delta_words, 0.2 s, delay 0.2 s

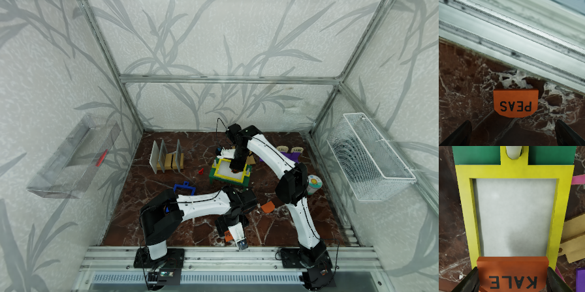R 90 749 492, -11 99 4, 28 0 96, 63. L 62 823 211, 10 97 -21, -93 2 -37, 83. Camera 886, 1 77 64, 100 -1 0

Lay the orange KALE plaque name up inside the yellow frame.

R right 1 near 1 tipaway 0 close 40 L left 2 up 1 near 3 tipnear 1 open 1
